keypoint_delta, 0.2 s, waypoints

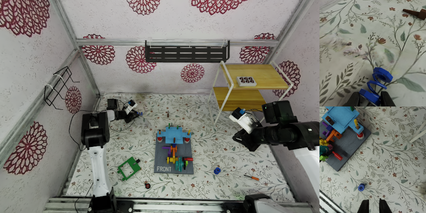R 310 547 296, -31 86 41, 79 0 61, 15. L -168 812 619, 73 52 45, 53 -1 -85, 24. Camera 833, -1 76 65, 100 1 0

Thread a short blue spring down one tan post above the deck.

R500500500504500502496500497 L523477467486494531511491491
